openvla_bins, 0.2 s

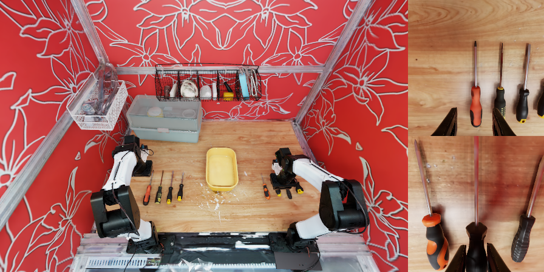R 370 260 896, 1 64 77, 100 -1 0, 22. L -287 184 865, 0 51 86, 100 0 -1, 40. Camera 892, 0 -65 -76

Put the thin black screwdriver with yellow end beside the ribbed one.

129 131 131 128 128 128 0 128 128 128 128 128 128 109
